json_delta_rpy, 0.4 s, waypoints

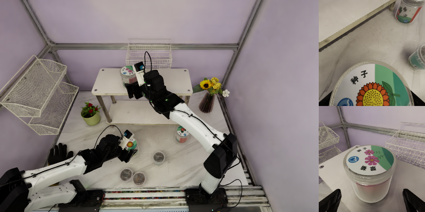R 414 35 401, 80 56 -24, 57 -82 -1, 91. L 230 81 104, 55 -53 -65, -70 -71 -1, 83. Camera -133 -60 885, 64 -2 -77, -2 -100 1

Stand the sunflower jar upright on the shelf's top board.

{"right": {"position": {"x": -98.2, "y": -59.9, "z": -28.5}, "rotation": {"roll": -1.1, "pitch": 1.5, "yaw": 26.1}, "grip": 1.00}, "left": {"position": {"x": 3.3, "y": -34.7, "z": 112.5}, "rotation": {"roll": 0.0, "pitch": 0.6, "yaw": -26.4}, "grip": 0.85}}
